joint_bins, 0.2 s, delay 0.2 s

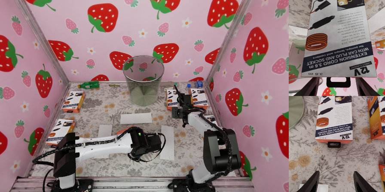R joints 5 91 54 -18 4 6, 393 -279 99, 58 -2 -81, -4 -100 -1, 61. L joints -73 109 91 -80 -50 79, 217 27 177, 70 32 -64, -40 92 1, 65. Camera -116 -57 885, 63 0 -77, -1 -100 0

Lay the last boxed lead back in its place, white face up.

128 128 128 128 128 128 166 128 128 128 128 128 128 172
